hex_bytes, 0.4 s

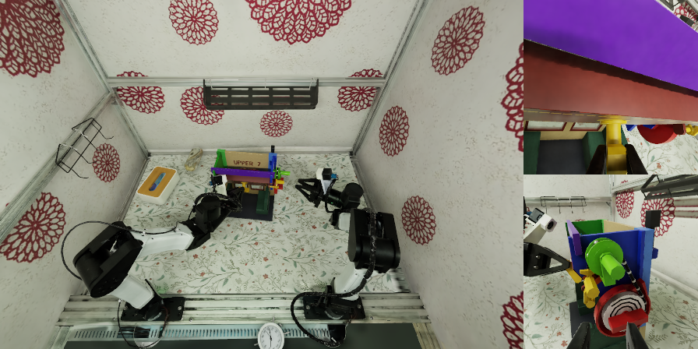R 143 655 497, -90 -5 43, 43 6 90, 25. L -86 684 492, 49 16 86, 80 -46 -37, 13. Camera 879, 0 77 64, 100 0 0

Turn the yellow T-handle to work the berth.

800800800800800800B947797F37CD8287EF8E9E7B
